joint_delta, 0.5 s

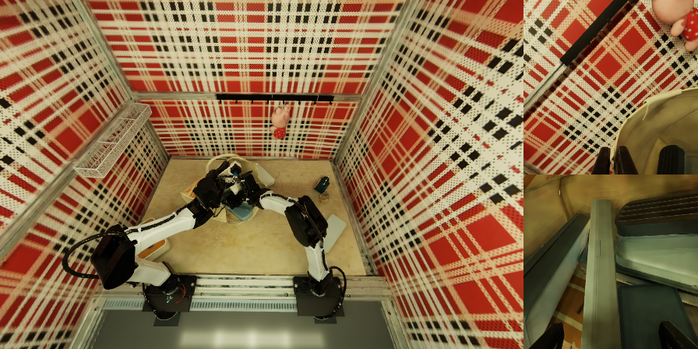R joints 41 116 79 -1 -26 -2, 366 103 121, 25 79 -56, 86 -45 -25, 68. L joints -40 83 53 35 -33 48, 397 86 338, 99 -14 7, -5 -71 -71, 5. Camera -121 -65 895, 64 0 -77, 1 -100 1

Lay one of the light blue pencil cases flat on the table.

R506521513488490473460 L495502495494510496495
